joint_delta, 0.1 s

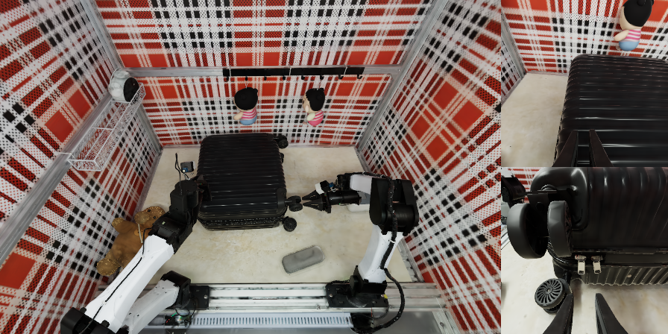R joints -4 115 67 -62 -76 -112, 320 -167 120, 1 97 -23, 100 0 3, 24. L joints -22 51 39 -7 -21 -12, 327 238 275, 95 1 -31, 3 -100 7, 10. Camera -121 55 878, 64 0 -77, -1 -100 -1

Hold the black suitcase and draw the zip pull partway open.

R497513503478486489501 L528560598369616544490
